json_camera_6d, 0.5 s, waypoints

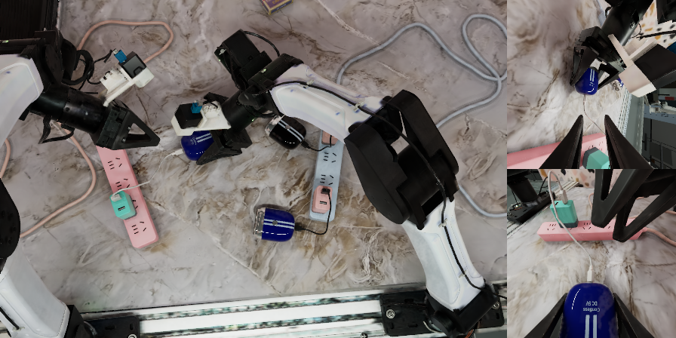R -103 -42 818, -73 52 44, -43 -85 30, 57. L -176 -54 754, 78 31 54, 44 35 -83, 29. Camera 813, 1 -24 -97
{"right": {"position": [-0.103, -0.042, 0.818], "rotation": [-0.534, -0.031, -0.845, -0.425, -0.854, 0.300], "gripper": 0.057}, "left": {"position": [-0.176, -0.054, 0.754], "rotation": [0.443, -0.886, -0.135, 0.442, 0.346, -0.828], "gripper": 0.029}}

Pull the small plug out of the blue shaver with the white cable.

{"right": {"position": [-0.109, -0.055, 0.788], "rotation": [-0.458, -0.011, -0.889, -0.440, -0.866, 0.237], "gripper": 0.017}, "left": {"position": [-0.176, -0.052, 0.753], "rotation": [0.442, -0.888, -0.130, 0.442, 0.342, -0.829], "gripper": 0.028}}
